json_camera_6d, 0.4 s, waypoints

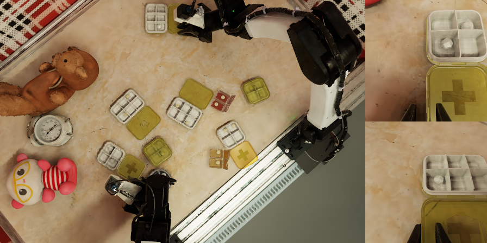R -1 -287 869, -83 4 56, 0 -100 7, 17. L -160 183 834, -56 -30 77, 54 -84 6, 19. Camera 862, 0 -9 -100
{"right": {"position": [-0.001, -0.287, 0.869], "rotation": [-0.565, -0.054, -0.823, -0.004, -0.998, 0.069], "gripper": 0.017}, "left": {"position": [-0.160, 0.183, 0.834], "rotation": [-0.632, -0.447, -0.633, 0.536, -0.842, 0.059], "gripper": 0.019}}

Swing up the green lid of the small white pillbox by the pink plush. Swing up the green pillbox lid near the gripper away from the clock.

{"right": {"position": [0.001, -0.280, 0.881], "rotation": [-0.558, -0.079, -0.826, -0.015, -0.994, 0.105], "gripper": 0.001}, "left": {"position": [-0.159, 0.186, 0.839], "rotation": [-0.624, -0.479, -0.618, 0.552, -0.829, 0.086], "gripper": 0.005}}
